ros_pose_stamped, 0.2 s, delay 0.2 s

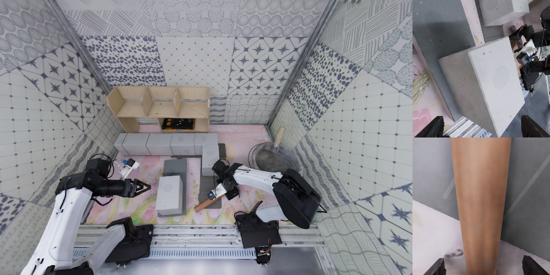R 160 -180 21, 1 1 -100, 91 42 1, 69. L 153 209 206, 17 -72 -67, -33 -69 65, 70. Camera -75 -44 804, 63 -6 -78, -10 -100 0
right_pose: {position: {x: 0.1597, y: -0.1797, z: 0.0207}, orientation: {x: 0.541, y: 0.841, z: 0.009, w: 0.000}}
right_gripper: {position: 0.0687}
left_pose: {position: {x: 0.1531, y: 0.2087, z: 0.2063}, orientation: {x: 0.907, y: -0.122, z: 0.146, w: 0.377}}
left_gripper: {position: 0.0699}

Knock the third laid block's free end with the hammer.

right_pose: {position: {x: 0.1585, y: -0.1806, z: 0.0187}, orientation: {x: 0.541, y: 0.841, z: 0.001, w: -0.002}}
right_gripper: {position: 0.0696}
left_pose: {position: {x: 0.1532, y: 0.2087, z: 0.2066}, orientation: {x: 0.907, y: -0.122, z: 0.146, w: 0.377}}
left_gripper: {position: 0.0700}
